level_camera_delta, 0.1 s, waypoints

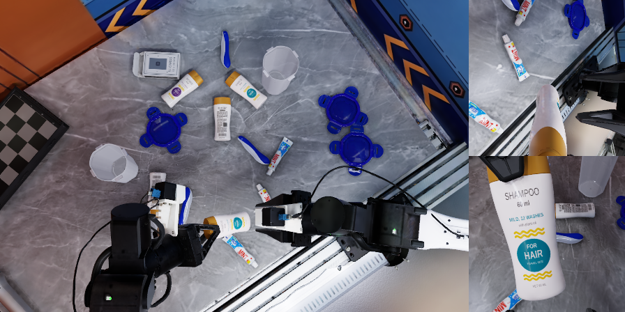R 58 819 -5, -84 55 1, 3 2 100, 42. L -45 784 -31, 67 68 30, 70 -71 6, 21. Camera 1023, 0 99 14, 100 0 0

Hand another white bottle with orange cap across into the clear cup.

R513535544491522474499 L458492494488489527480
